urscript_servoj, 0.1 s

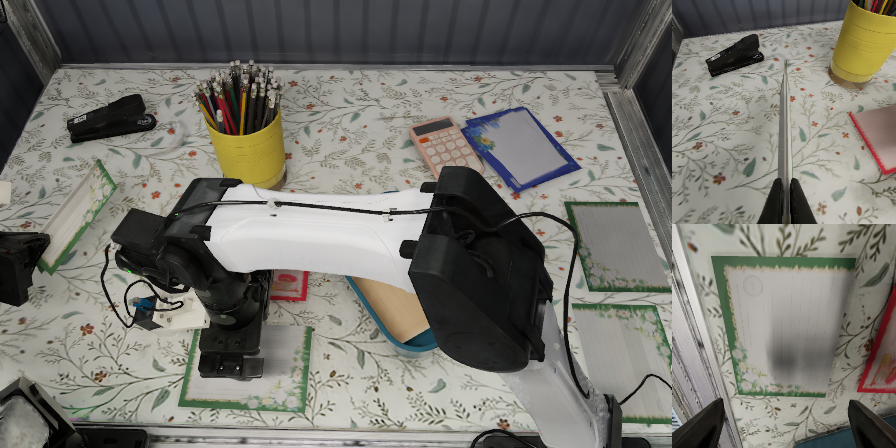R joints 71 124 104 -71 1 -18, 132 85 81, -1 -3 -100, 100 -1 -1, 88. L joints 45 45 24 -28 48 40, 234 359 143, 83 -23 -50, -26 -97 1, 4. Camera -129 -41 704, 57 3 -82, 2 -100 -2
servoj([1.2380, 2.1593, 1.8101, -1.2419, 0.0143, -0.3161]) # right
rq_move(4) # right
servoj([0.7817, 0.7801, 0.4162, -0.4936, 0.8431, 0.7066]) # left
rq_move(244) # left

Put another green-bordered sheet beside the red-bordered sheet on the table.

servoj([1.2371, 2.1313, 1.8220, -1.2767, 0.0135, -0.3151]) # right
rq_move(1) # right
rq_move(255) # left
